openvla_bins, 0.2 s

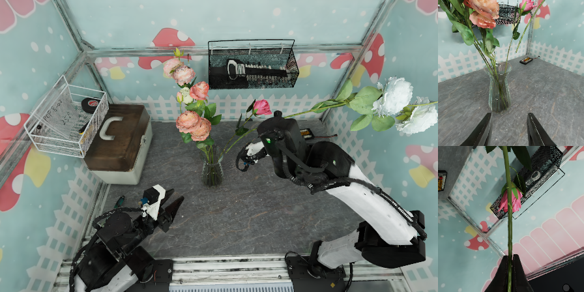R 157 -64 597, 8 -58 81, -66 -64 -39, 4. L -133 155 657, 61 -53 58, 79 48 -38, 35. Camera 889, 1 -62 -79

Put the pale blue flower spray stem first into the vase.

96 130 133 132 129 119 0 128 128 128 128 128 128 98
